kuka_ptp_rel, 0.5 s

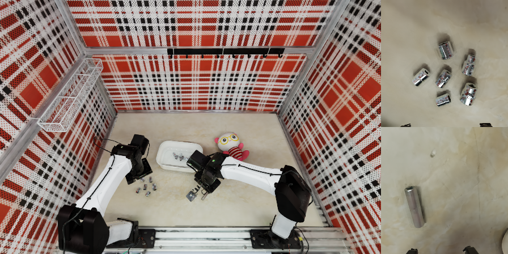R joints 56 102 76 -56 -1 -81, 202 -10 77, 6 13 -99, 70 70 13, 35. L joints -10 74 60 -70 -6 -41, 226 283 129, 11 9 -99, 52 -86 -2, 49. Camera -114 51 886, 64 0 -77, 0 -100 0

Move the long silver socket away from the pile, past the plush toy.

R: PTP_REL {A1 0.42, A2 1.67, A3 0.52, A4 -0.11, A5 0.14, A6 -0.57}
R: GRIP(33.6)
L: PTP_REL {A1 -0.10, A2 -0.16, A3 -0.13, A4 -0.04, A5 0.02, A6 -0.12}
L: GRIP(49.8)
